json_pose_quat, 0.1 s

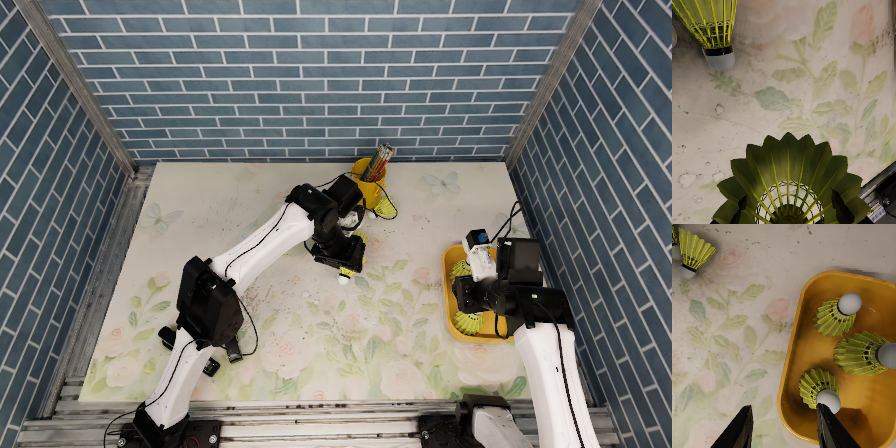R 241 -302 190, 53 10 -84, 15 -99 -3, 43. L 332 -68 126, -6 -35 -93, -43 -84 34, 49. Camera -107 -22 926, 57 -2 -82, -2 -100 1
{"right": {"position": [0.241, -0.302, 0.190], "rotation": [0.034, -0.957, -0.068, -0.279], "gripper": 0.043}, "left": {"position": [0.332, -0.068, 0.126], "rotation": [0.182, 0.958, -0.221, 0.012], "gripper": 0.049}}

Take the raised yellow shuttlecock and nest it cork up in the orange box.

{"right": {"position": [0.237, -0.271, 0.197], "rotation": [0.064, -0.931, -0.127, -0.335]}, "left": {"position": [0.311, -0.083, 0.143], "rotation": [0.223, 0.968, -0.111, -0.031], "gripper": 0.043}}
